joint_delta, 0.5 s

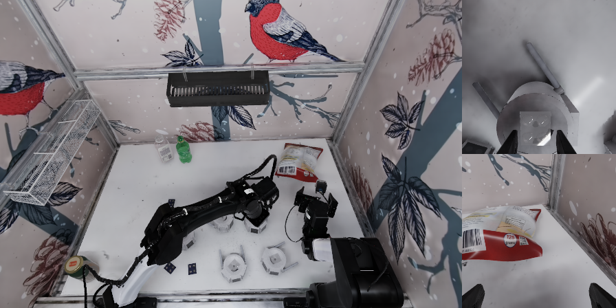R joints 1 83 14 55 21 2, 361 -363 124, 91 -35 -24, -35 -94 5, 95. L joints -56 136 121 -59 -2 -9, 292 -134 72, 19 -20 -96, -74 -68 0, 35. Camera -97 -62 895, 65 2 -76, 0 -100 -3

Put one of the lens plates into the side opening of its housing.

L499500495504497498499
